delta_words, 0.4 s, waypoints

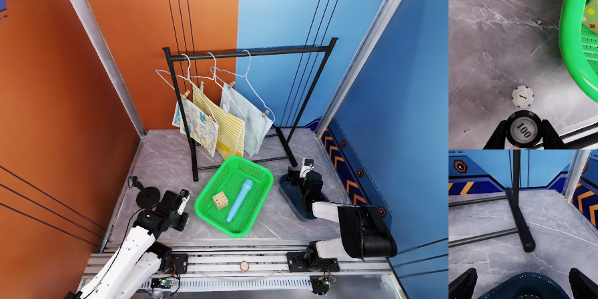R 371 768 512, 13 32 94, 99 -1 -14, 93. L -188 794 288, 12 91 39, 93 3 -36, 38. Camera 877, 0 77 64, 100 0 0

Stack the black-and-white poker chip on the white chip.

R right 0 L left 5 down 9 tipnear 2 ccw 2 tipright 1 close 5
